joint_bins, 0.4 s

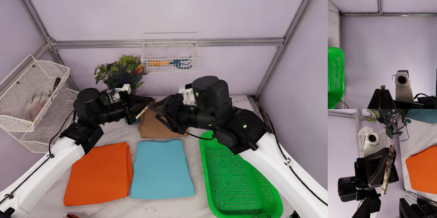R joints 41 84 102 -40 -19 77, 278 19 420, 43 82 -37, -10 -36 -93, 35. L joints -21 78 71 7 45 -90, 345 48 395, 41 -91 -1, 2 0 100, 5. Camera -51 -23 807, 66 4 -75, 2 -100 -3

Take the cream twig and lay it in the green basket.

130 127 124 132 128 135 100 127 128 128 128 128 128 0
